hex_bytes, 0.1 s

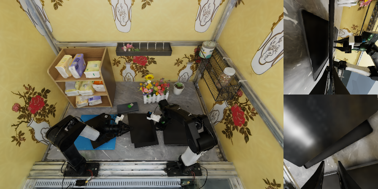R 103 842 394, -32 95 -2, 44 16 88, 31. L -86 813 371, 94 32 14, 30 -95 11, 7. Camera 882, -1 77 64, 100 1 0

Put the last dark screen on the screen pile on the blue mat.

7F780B7F67D97DF8E0A8D7FF803806800800800FFF
